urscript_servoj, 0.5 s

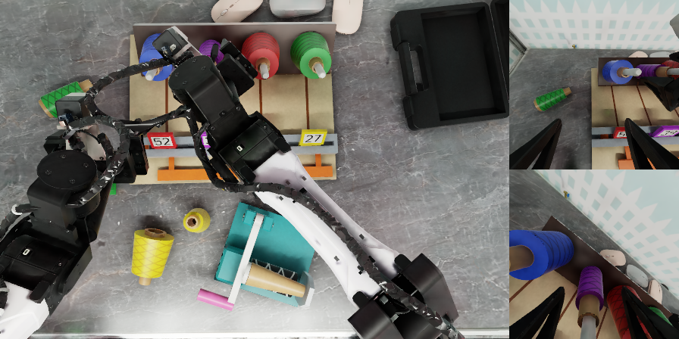R joints 39 134 107 -13 20 -14, 520 50 110, 78 19 -59, 50 -76 41, 76. L joints -21 85 45 4 -16 -12, 402 205 131, 82 0 -57, 0 -100 0, 85. Camera 278 -4 719, 10 -3 -99, 0 -100 3
servoj([0.6821, 2.3315, 1.8702, -0.2261, 0.3543, -0.2481]) # right
rq_move(43) # right
servoj([-0.3703, 1.4759, 0.7829, 0.0615, -0.2811, -0.2021]) # left
rq_move(19) # left

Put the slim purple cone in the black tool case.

servoj([0.6793, 2.3410, 1.8644, -0.2248, 0.3357, -0.2682]) # right
rq_move(255) # right
rq_move(17) # left
